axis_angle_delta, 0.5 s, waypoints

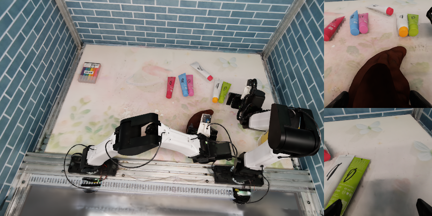R 371 -350 63, 86 -9 -50, -13 -99 -4, 93. L 190 -148 61, 89 -7 -46, -9 -100 -2, 76. Camera -180 18 830, 51 2 -86, 6 -100 2

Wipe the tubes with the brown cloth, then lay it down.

left position: 0.0 0.0 0.0; gripper: 6.6
